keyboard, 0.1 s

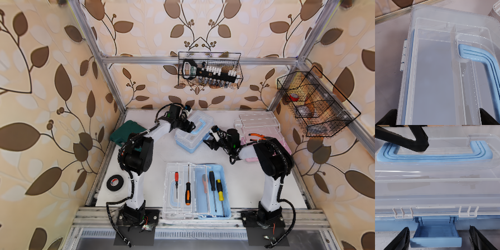R 129 812 564, -72 36 59, 64 1 77, 61. L 8 759 628, 56 68 47, 77 -20 -61, 79. Camera 882, 0 77 64, 100 0 0

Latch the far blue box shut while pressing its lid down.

L> x16
